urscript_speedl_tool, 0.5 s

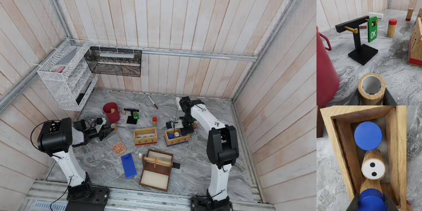R 160 785 449, -10 99 -3, -8 2 100, 29. L -281 823 500, 83 24 51, 53 0 -85, 29. Camera 880, 1 77 64, 100 -2 0

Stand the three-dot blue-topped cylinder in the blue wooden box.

speedl(in_tool([-0.001, 0.001, 0.013, -0.03, 0.00, 0.08]), a=5) # right
rq_move(204) # right
speedl(in_tool([-0.001, -0.001, 0.000, 0.01, -0.01, 0.00]), a=5) # left
rq_move(206) # left
